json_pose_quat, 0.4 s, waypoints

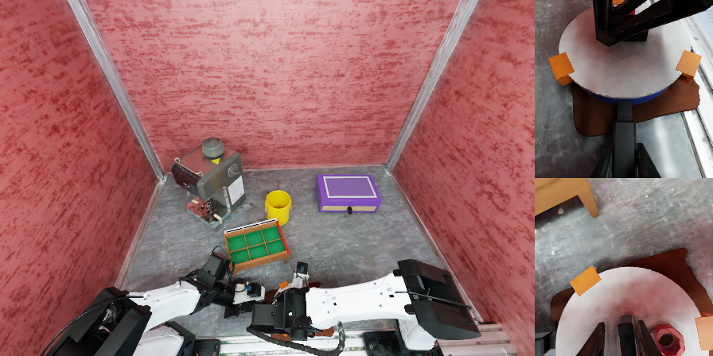R 117 -14 66, 51 -10 -85, -20 -98 -1, 24. L 117 100 28, -9 -78 -62, -99 11 1, 18. Camera -99 62 803, 70 -1 -71, -4 -100 -2
{"right": {"position": [0.117, -0.014, 0.066], "rotation": [0.025, 0.957, -0.098, 0.271], "gripper": 0.024}, "left": {"position": [0.117, 0.100, 0.028], "rotation": [0.329, 0.603, -0.667, 0.289], "gripper": 0.018}}

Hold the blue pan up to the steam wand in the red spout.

{"right": {"position": [0.106, -0.040, 0.134], "rotation": [0.035, 0.960, -0.052, 0.273]}, "left": {"position": [0.119, 0.100, 0.027], "rotation": [0.327, 0.603, -0.668, 0.290], "gripper": 0.000}}
